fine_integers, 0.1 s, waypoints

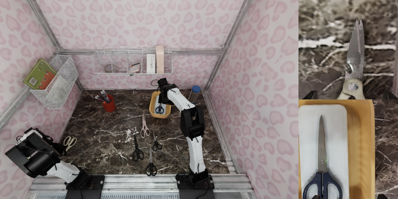R 498 -180 119, 38 -10 -92, -20 -98 2, 56. L 153 511 48, 0 -1 -100, 14 99 -1, 67. Camera -113 -59 885, 64 1 -77, 0 -100 -1
49757,-17951,11869,30044,-3043,6071,5571,15346,51139,4804,2280,31281,-89,6739

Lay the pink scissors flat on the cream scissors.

46323,-20113,13412,30240,-3290,6106,5693,15075,51041,7353,2807,31278,-55,6856
